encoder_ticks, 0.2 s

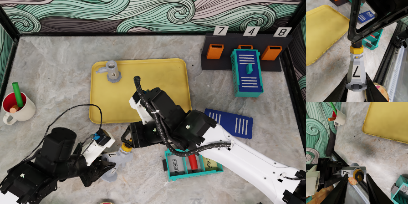R joints 49 94 75 -35 -24 38, 230 62 189, 7 68 -73, 35 -71 -62, 42. L joints -27 49 35 -38 27 12, 174 126 151, 28 -66 -70, -80 -56 22, 36. Camera 3 2 901, 43 -1 -90, 0 -100 0
2600,3120,2906,1655,1776,2482,42,1740,2604,2445,1616,2358,2188,36

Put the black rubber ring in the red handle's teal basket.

2609,3128,2883,1676,1775,2497,42,1740,2604,2445,1616,2358,2188,0
